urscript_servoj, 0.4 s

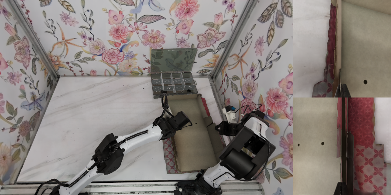R joints -50 91 58 -52 -35 -41, 257 -459 104, 49 32 -81, -3 -92 -39, 2. L joints -65 148 133 -41 -26 -64, 328 -227 82, 62 -27 -74, -1 -94 34, 2. Camera -108 -28 900, 60 -8 -79, -11 -99 2
servoj([-0.8660, 1.5965, 1.0168, -0.9023, -0.6099, -0.7139]) # right
rq_move(250) # right
servoj([-1.1422, 2.5874, 2.3238, -0.7171, -0.4555, -1.1154]) # left
rq_move(250) # left

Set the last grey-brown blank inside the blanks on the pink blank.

servoj([-0.8679, 1.5965, 1.0168, -0.8991, -0.6099, -0.7177]) # right
rq_move(255) # right
servoj([-1.1425, 2.5737, 2.3247, -0.7143, -0.4470, -1.1145]) # left
rq_move(255) # left
